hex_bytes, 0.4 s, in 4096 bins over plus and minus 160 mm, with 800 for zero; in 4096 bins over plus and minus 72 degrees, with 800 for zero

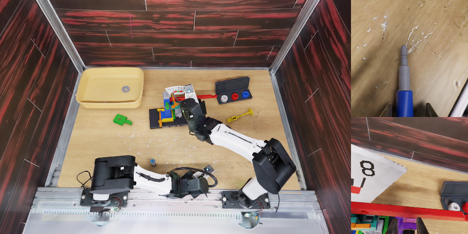R 65 775 525, -2 39 92, 98 -19 10, 20. L 104 967 217, 51 77 38, 57 2 -82, 35. Camera 981, -1 87 49, 100 1 0

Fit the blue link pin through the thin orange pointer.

800800800800800800CAA7FE8028018008008009EC
